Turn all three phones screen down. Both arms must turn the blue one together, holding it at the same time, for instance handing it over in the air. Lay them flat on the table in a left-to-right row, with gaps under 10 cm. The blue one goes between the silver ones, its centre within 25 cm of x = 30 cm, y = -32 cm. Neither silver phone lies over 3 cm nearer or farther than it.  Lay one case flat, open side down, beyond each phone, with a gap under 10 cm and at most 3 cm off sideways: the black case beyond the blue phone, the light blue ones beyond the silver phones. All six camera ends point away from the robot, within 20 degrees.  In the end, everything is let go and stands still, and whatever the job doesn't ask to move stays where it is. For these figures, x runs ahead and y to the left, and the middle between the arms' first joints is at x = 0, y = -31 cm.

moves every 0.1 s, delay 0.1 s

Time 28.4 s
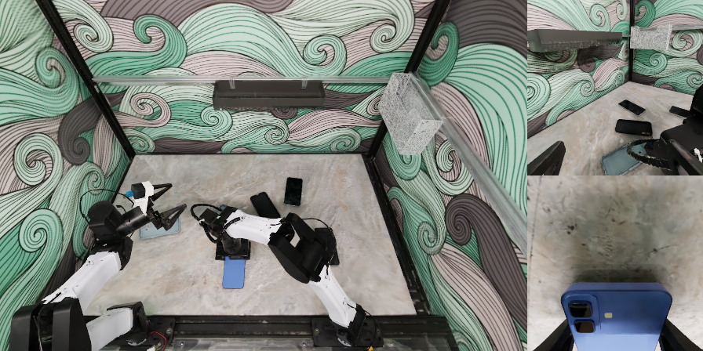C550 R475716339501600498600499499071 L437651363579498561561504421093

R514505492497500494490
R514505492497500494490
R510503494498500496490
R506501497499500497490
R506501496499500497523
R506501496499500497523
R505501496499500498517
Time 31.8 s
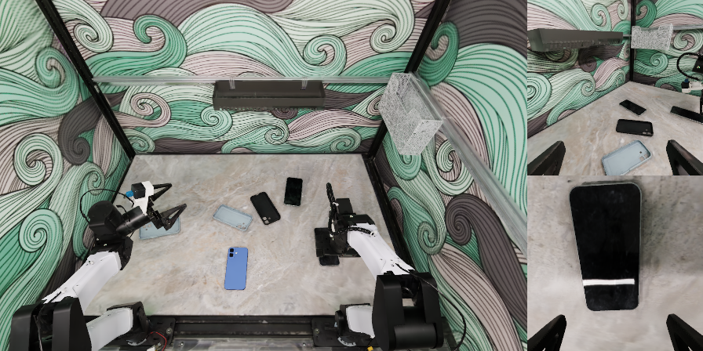C550 R559704339501599516600500499092 L437652363579498562562504421093

R499490519511498502500
R499490518510499502500
R499490518510499502500
R500489518510500502500
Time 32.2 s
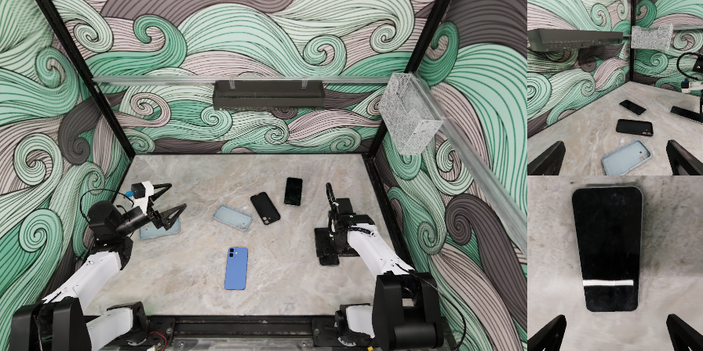C550 R559704339501599516600499500092 L437652363579498562562504421093

R500489518510500501500
R500489518510500501500
R499489518510500501500
R499489518510499502500
R499489518510499502500
R499489518510499502500
R499489518510500502500
R499489518510500502500
R499489518510500502500
R500489518510500501500
R500489518510500501500
R499489518510500501500
R499489518510500502500
R499489518510500502500
R499489518510500502500
R499489518510500502500
R499489518510500502500
R498492521509500502500
R497494523508499502500
R495500527505498501500
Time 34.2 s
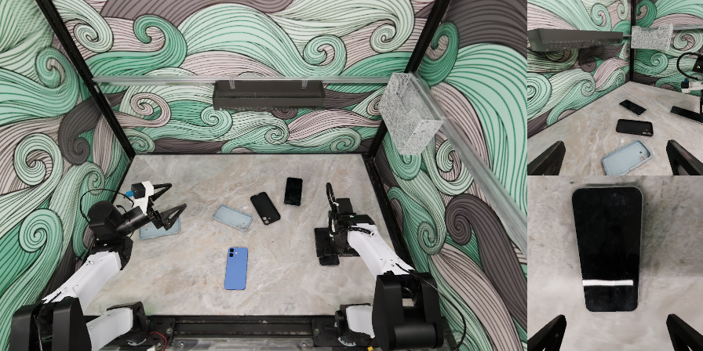C550 R559705339501599515600499501092 L437652363579498562562504421093

R493503531503498501500
R493505534503498501500
R493506534503498502500
R494508530502499502500
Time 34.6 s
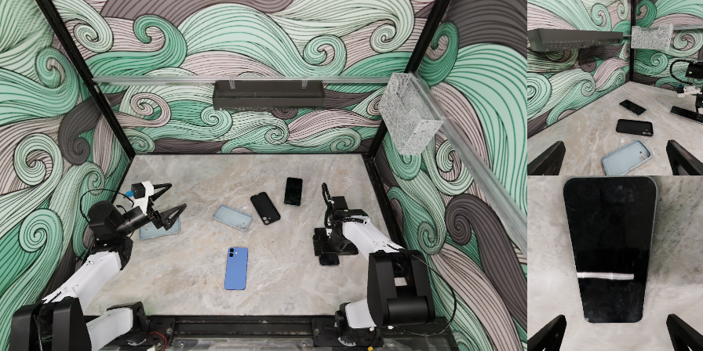C550 R558710342501600506600499502092 L437652363579498562562504421093

R495509526501499502500
R496508524502499501500
R496506523503499501500
R496504523504499502500
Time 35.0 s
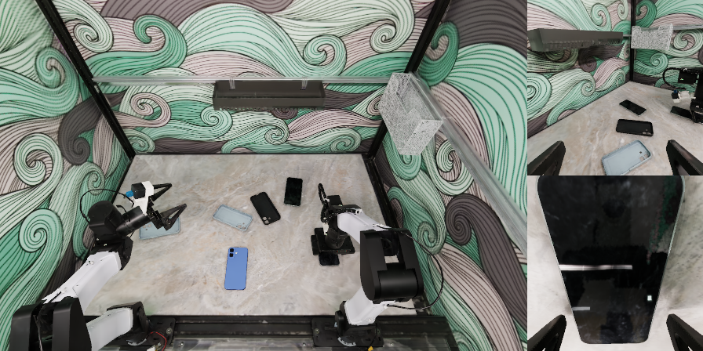C550 R558716342502600496600499502092 L437652363579498562562504421093

R496502523505499502500
R496503522505500502500
R497505522506500502500
R497506521506500502500
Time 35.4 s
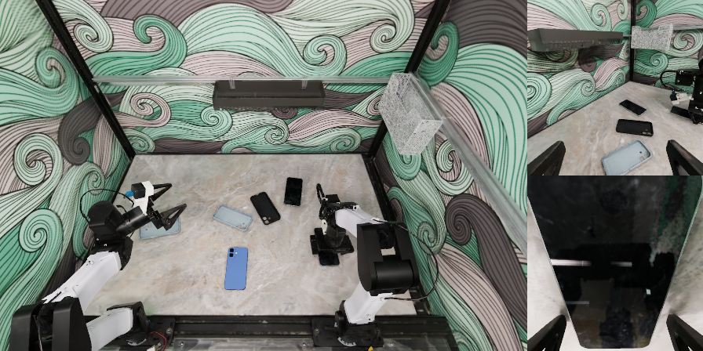C550 R558716343502600492600498503092 L437652363579498562562504421093

R497507521507500502500
R497507521507500502500
R497507521507500502500
R497507521507500502500
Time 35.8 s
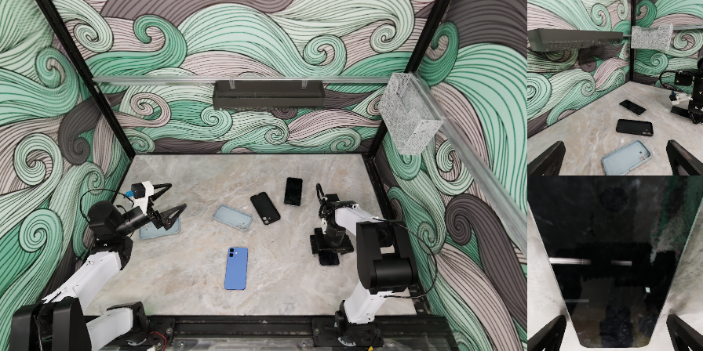C550 R558716343502600492600498504092 L437652363579498562562504421093

R497507521508500502500
R497507521508501502500
R497507521508501502500
R497507521508501502500
R497507521508501502500
R497506521508501502466
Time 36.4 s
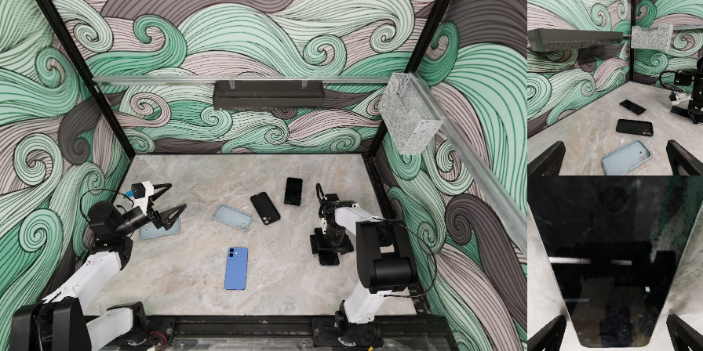C550 R558716343502600491600498504092 L437652363579498562562504421093

R497505521508501502466
R500504521508501500481
R500502522509501500488
R500497521508501500488 L512501492500505500500
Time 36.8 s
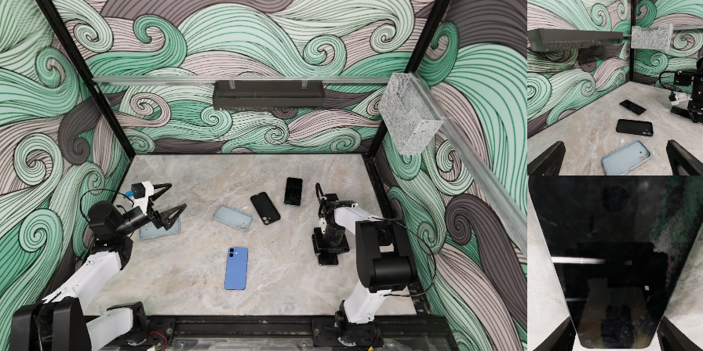C550 R557716343500600491600500504071 L437652363579498562562504421093

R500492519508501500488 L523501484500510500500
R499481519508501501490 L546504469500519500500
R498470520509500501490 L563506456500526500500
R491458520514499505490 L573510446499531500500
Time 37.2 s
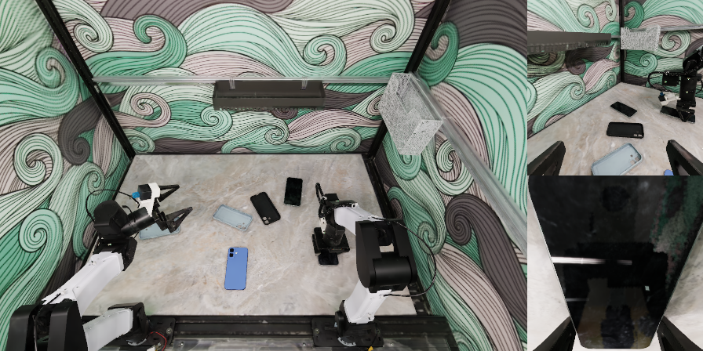C550 R557715343500600491600500504071 L449651357587497548548506413093

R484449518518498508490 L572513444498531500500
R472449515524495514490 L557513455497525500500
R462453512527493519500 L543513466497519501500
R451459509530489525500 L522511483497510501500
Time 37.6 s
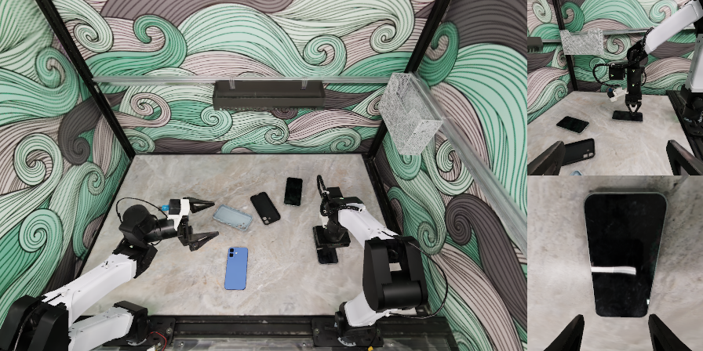C550 R552702344494600507600505507059 L471653340598497517517505402093

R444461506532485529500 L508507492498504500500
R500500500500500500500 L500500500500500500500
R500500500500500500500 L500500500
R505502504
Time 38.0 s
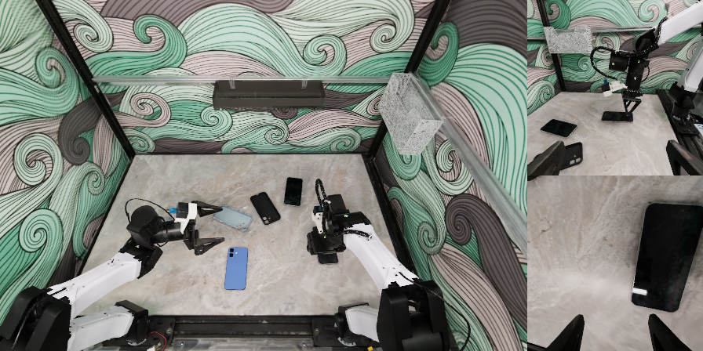C550 R547700340485598512598513513059 L473653339599497514515505401093

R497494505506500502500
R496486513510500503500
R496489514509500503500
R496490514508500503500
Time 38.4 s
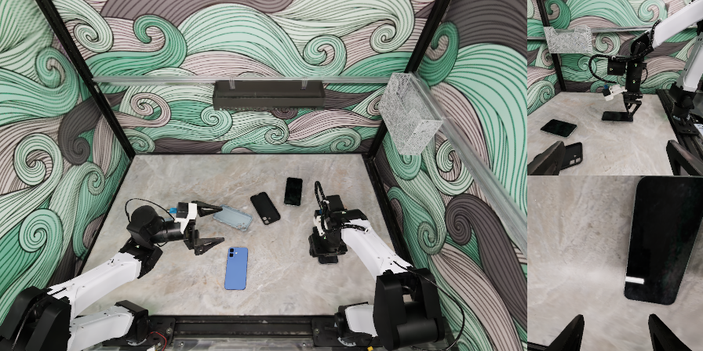C550 R547701338486598510598513513059 L473653339599497514515505401093

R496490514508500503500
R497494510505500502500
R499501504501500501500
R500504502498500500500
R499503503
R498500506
